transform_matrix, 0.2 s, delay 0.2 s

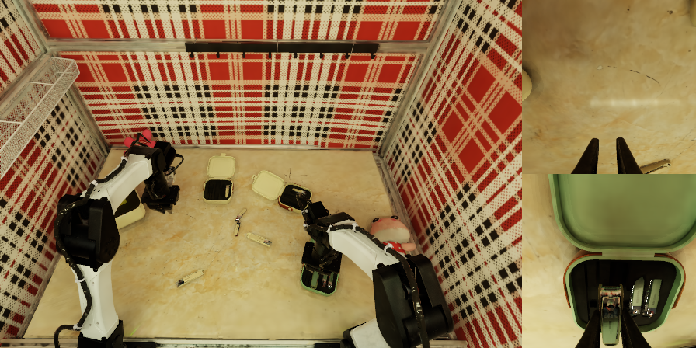R 219 -232 45, -2 0 -100, -30 -95 1, 17. L 394 236 90, -1 1 -100, -3 -100 -1, 15. Camera -121 -60 883, 64 0 -76, 0 -100 1
right matrix: 0.954 -0.298 -0.017 0.219 -0.298 -0.955 -0.001 -0.232 -0.016 0.006 -1.000 0.045; gripper: 0.017
left matrix: 0.999 -0.032 -0.007 0.394 -0.032 -0.999 0.009 0.236 -0.008 -0.009 -1.000 0.090; gripper: 0.015

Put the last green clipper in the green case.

right matrix: 0.940 -0.339 0.034 0.227 -0.339 -0.941 -0.009 -0.235 0.035 -0.003 -0.999 0.051; gripper: 0.000
left matrix: 0.999 -0.032 -0.006 0.394 -0.032 -0.999 0.009 0.236 -0.006 -0.009 -1.000 0.090; gripper: 0.014
